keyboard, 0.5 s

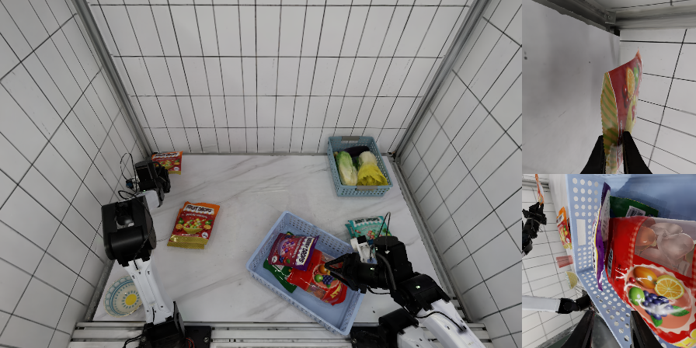R 204 765 286, -73 59 35, 53 81 -27, 36. L -392 798 684, -13 49 86, -8 -87 48, 12. Camera 890, 0 76 65, 100 0 0

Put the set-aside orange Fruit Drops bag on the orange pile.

L> d29 r39 s52 k2 e2 x11
